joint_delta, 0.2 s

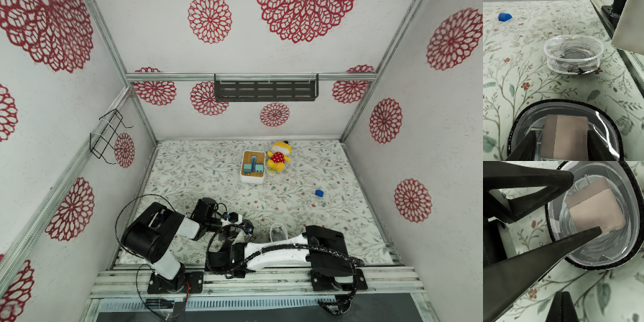R joints 86 116 80 -45 33 116, 118 94 50, 57 11 -81, -41 -82 -39, 0. L joints -26 95 19 28 56 41, 186 58 46, -2 -92 -39, -100 2 0, 44. Camera -134 62 879, 64 -1 -77, -2 -100 0

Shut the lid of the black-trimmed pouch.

R486497455569480476501 L498516489459466501501
